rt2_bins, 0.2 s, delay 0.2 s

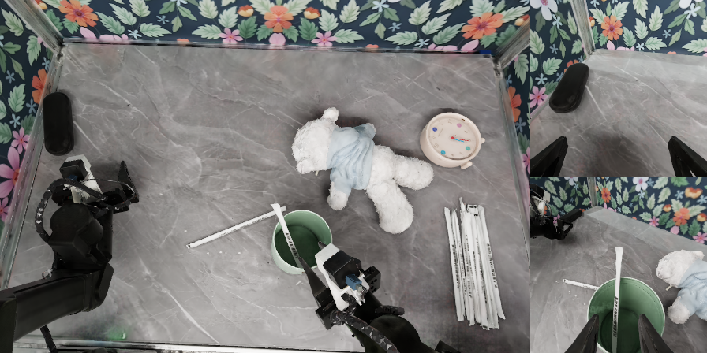R 207 -73 206, 73 57 -39, 62 -79 1, 37. L 374 353 90, 92 26 -29, 25 -97 -6, 96. Camera 156 0 762, 31 2 -95, 4 -100 -1

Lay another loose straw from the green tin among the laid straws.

0 139 137 122 127 128 128 153 128 128 128 128 128 128 0
